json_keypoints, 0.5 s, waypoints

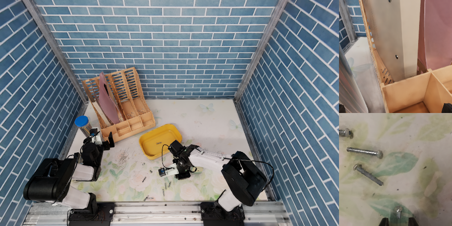R 167 -97 29, -7 24 -97, 96 27 0, 22. L 361 323 118, 97 12 -20, 12 -99 -3, 93. Camera -122 -51 901, 63 -1 -77, -1 -100 1
{"right": {"points": [175.0, -125.6, 145.6, 146.9, -102.7, 29.4, 187.1, -91.6, 29.3]}, "left": {"points": [244.4, 308.2, 142.0, 367.9, 267.0, 116.4, 354.1, 379.3, 119.6]}}

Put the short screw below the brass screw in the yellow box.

{"right": {"points": [174.9, -121.9, 126.4, 146.7, -99.2, 10.1, 187.5, -87.8, 10.1]}}
